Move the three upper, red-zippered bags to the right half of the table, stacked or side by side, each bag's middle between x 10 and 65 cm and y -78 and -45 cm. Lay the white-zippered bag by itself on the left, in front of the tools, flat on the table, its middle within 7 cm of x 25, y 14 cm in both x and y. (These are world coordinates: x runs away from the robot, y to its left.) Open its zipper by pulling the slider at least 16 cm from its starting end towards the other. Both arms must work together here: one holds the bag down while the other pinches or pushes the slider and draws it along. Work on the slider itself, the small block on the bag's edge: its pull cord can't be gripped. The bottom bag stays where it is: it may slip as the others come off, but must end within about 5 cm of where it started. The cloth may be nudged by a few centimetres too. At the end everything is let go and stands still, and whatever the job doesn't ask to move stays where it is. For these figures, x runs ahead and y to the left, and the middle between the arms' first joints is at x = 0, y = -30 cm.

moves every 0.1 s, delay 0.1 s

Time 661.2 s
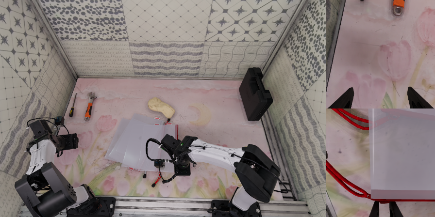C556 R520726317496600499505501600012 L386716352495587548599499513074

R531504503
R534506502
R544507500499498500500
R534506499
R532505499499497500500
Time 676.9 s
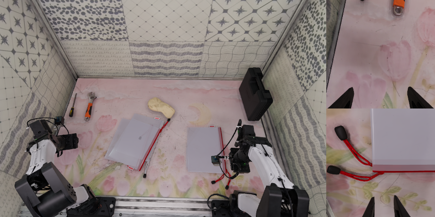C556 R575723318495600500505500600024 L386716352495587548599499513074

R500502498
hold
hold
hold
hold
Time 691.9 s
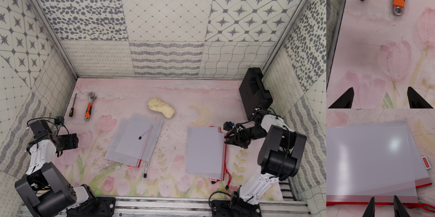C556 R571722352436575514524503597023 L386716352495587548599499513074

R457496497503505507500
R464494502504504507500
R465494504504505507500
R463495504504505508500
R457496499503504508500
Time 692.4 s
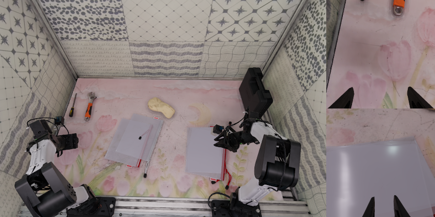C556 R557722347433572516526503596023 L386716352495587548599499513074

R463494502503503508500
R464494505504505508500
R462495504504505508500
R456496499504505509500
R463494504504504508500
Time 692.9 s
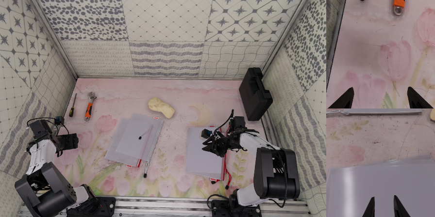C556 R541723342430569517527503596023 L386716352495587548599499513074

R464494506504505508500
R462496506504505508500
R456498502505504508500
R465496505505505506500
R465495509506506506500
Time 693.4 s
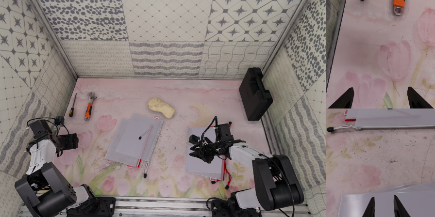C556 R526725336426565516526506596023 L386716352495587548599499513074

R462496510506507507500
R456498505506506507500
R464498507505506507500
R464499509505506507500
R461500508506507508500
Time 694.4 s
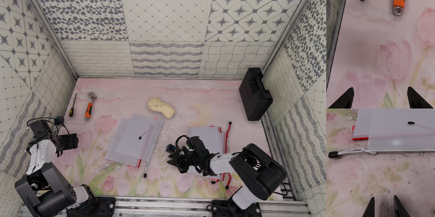C556 R501731331423560522530504595023 L386716352495587548599499513074

R463494506506505509500
R468489511506506509500
R470488513507505510500
R474491513506504509500
R477494512505503508500
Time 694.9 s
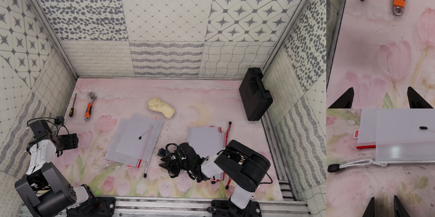C556 R492734329422558525532503595023 L386716352495587548599499513074

R479494510504503507500
R481496508503502506500
R483498507503502505500
R483500506503502505500
R486500505502502504500
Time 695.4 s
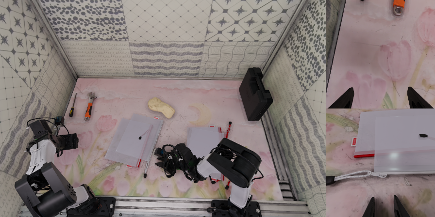C556 R488734331421554527533502594023 L386716352495587548599499513074

R489500504502502503500
R492501504
R492501504
R492501504
R493501503
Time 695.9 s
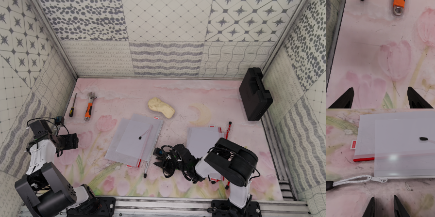C556 R487734331420553528534501594023 L386716352495587548599499513074

R495501503
R498501501
hold
hold
hold
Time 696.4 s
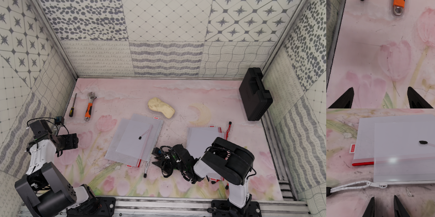C556 R485734332419551529535501594023 L386716352495587548599499513074

hold
R498501501500498500500
R495502501500496500500
R493502502500497500500
R494503501499497499500
R495503500
R495503500
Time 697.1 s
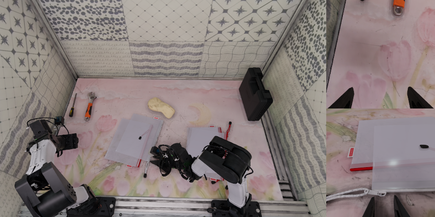C556 R482734334419551529534501594023 L386716352495587548599499513074

R496503499
R497503498
R498503497500498499489
R499503498500499499489
R499503498500499499489
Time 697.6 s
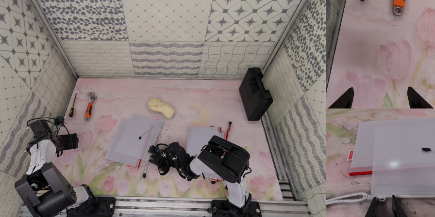C556 R481734334418550528533501594013 L386716352495587548599499513074

R500503500500499498494
R500503500
R501503500
R502499499
R502495499500500499505
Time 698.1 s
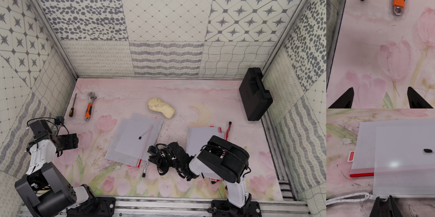C556 R480734334418551527533501595011 L386716352495587548599499513074

R502485499
R502475499
R501476499
R499479501
R497484502502499502500
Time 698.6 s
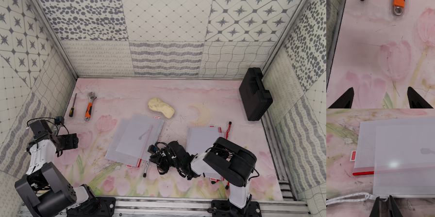C556 R482732333420555527533502594011 L386716352495587548599499513074

R496485503502499503500
R496484503503499504500
R496484502503499504500
R496484502503499504500
R496486502503499504500
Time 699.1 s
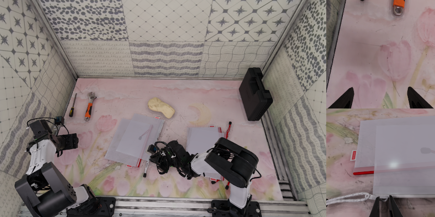C556 R481730333420554527533502594011 L386716352495587548599499513074

R497491502502499503500
R498496501
R498497501
R498497500
R498497501
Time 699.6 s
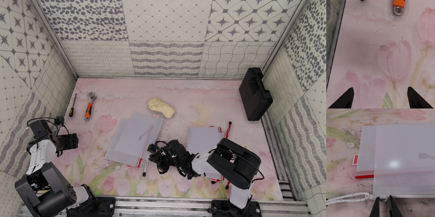C556 R481729333419553527532502595011 L386716352495587548599499513074

R498498501
R499499501
hold
hold
hold
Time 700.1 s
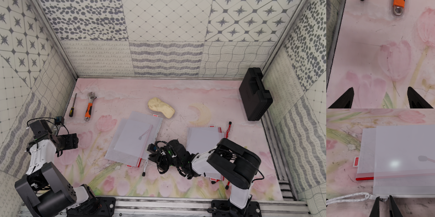C556 R480728333419552527532501595011 L386716352495587548599499513074

hold
R486501496 L500501500
R471501492499499499500
R460503488499498499500 L500502500
R471511490498500497500 L500502500
R476517491496502495500 L500503500
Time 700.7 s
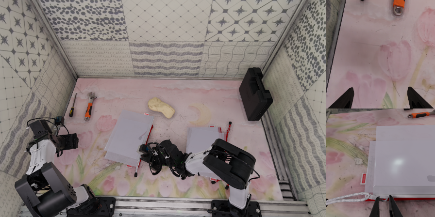C556 R468723331415547524526499596011 L386716352495587548599499513074

R475519491496502494500 L501503500
R467516490497502495500 L500504500
R474515491497502495500 L501504500
R476517492497502494500 L501505500
R474519493496502494500 L501505500
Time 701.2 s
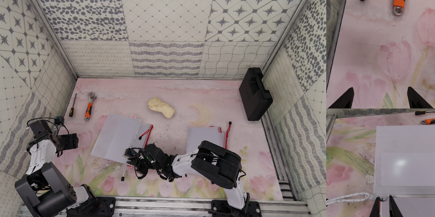C556 R454724327414547521524499597011 L386716352494587548599499513074

R467519491497502494500 L501505500
R475519490497501494500 L501505500
R476520489497501494500 L501505500
R474520491497502493500 L500505500
R467520491497502494500 L501506500
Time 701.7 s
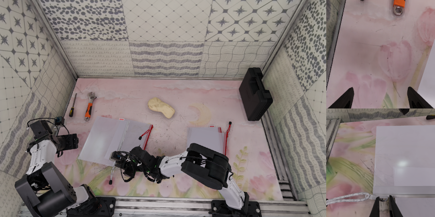C556 R440724325414547520522499598011 L386717352494587549599499513074

R475520490497502494500 L501505500
R476521490497501493500 L500503500
R474523491497501492500 L500502501
R466522491498501493500 L500502500
R476522490498501493500 L500503500
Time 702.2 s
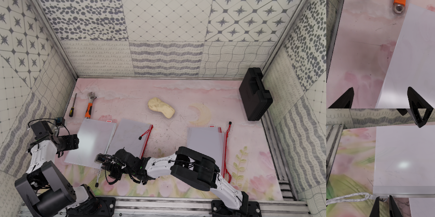C556 R424723322413546517519499598011 L386718352494587548599499513074

R477526489497501493500 L500512500
R476529490497501492500 L500521500
R471529491497501493500 L500526500
R483528492498502493500 L499517501
R494531494498502494500 L498514503
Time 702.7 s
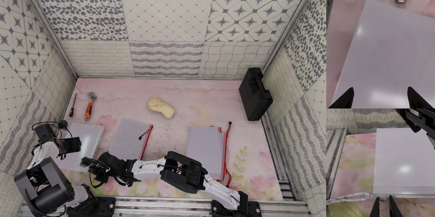C556 R411726318413548514516500599011 L387726350496588546599498513074

R501533498499503494500 L497514504502500502500
R501535501499503495500 L497517503
R502531501499503495500 L498516503
R502523501499503497500 L497512504
R501514501499503498500 L497509504502500502500
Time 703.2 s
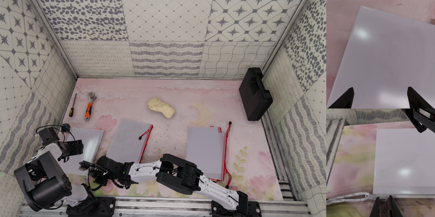C556 R411732317415551514516500599011 L387732350496588547599498513074

R501512501499502498500 L497507504
R501512501499502498500 L498507501
R501512501500502498500 L499507499
R501512501 L501510495
R501510501 L501510494
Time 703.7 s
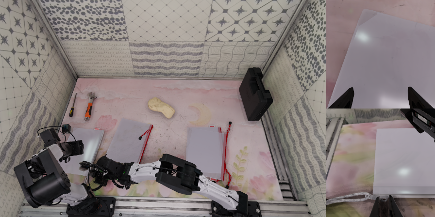C556 R411734317415551514517501599011 L386734352494587549599499513074

R501506501 L501508494
R502506500 L501508493
R502506500 L501508493497500499500
R502506500 L501508493497500499500
R503506500 L501508493497500499500
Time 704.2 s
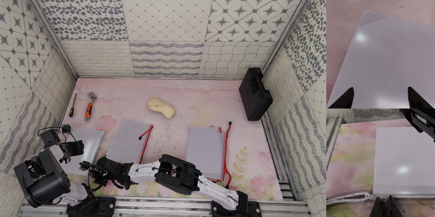C556 R410734317415551515518501598011 L386734352494586551599499513074

R503506500 L502508493496500500500
R503506500 L503508493496500499500
R503506500 L503507493496500499500
R503506500 L503507493496500499500
R503506500 L503507493496499499500
R503506500 L503507493496500499500
R503505500 L503507493496500499500
R502505500 L503507493496500499500
R505502505 L503508492496499499500
R507498511 L503509492496499499500
R509498525 L503509492496500499500
R511498537 L503509491496500499500
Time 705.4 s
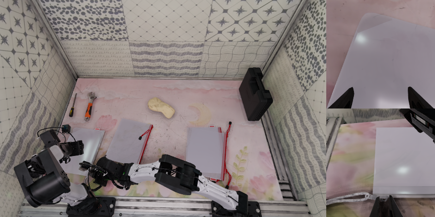C556 R410734318415551515518501598011 L386734352494585552599499513074

R512498550 L503509491495499499500
R511498548 L504509489495499499500
R511498552500503498500 L504509489494499498500
R510498555500504499500 L504509489494499498500
R510498561500504499500 L504509489494499498500
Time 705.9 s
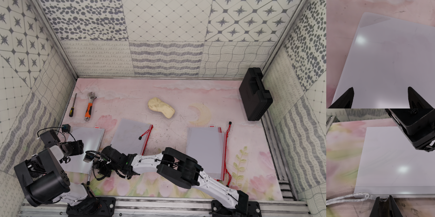C556 R413734328415551511514502599011 L386734353493584554599500512074

R510498555501505499500 L504509489494499498500
R511498558501505499500 L505509489494499498500
R512498559501505499500 L505509488494500498500
R512498563501505499500 L505509489494500498500
R512498557501505499500 L506508489494500498500
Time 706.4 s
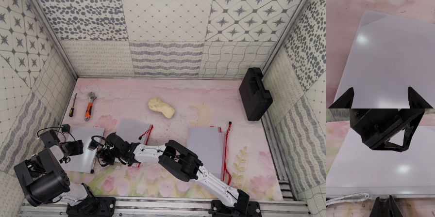C556 R415734343415551510513502599011 L385734353493584554599500513074

R513498553501506499500 L506509489494500498500
R513498549501506499500 L506509489494500498500
R512498546501506499500 L506508489494500498500
R512498544501506499500 L506508489494500498500
R512498541501506499500 L506508490494500498500
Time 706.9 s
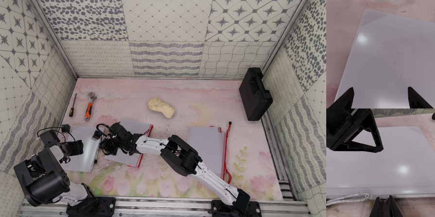C556 R417734353415551510513503599011 L385734353493584553599500513073

R512498538501506499500 L506508490494500498500
R512498536501506499500 L505508490495500498500
R511498535501505499500 L505508490495500498500
R511498535501505499500 L505508490495500498500
R511498534502505499500 L505508490495500498500
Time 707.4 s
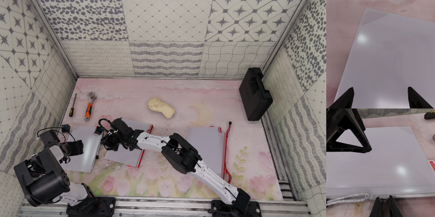C556 R418734358415551510514504599011 L385734353493584553599500513073

R511498531502506499500 L505508490495500498500
R511498527502506499500 L505508490495500498500
R510498526502505499500 L505508490495500498500
R510498526502505499500 L505508490495500499500
R510498526502505499500 L505508490495500499500
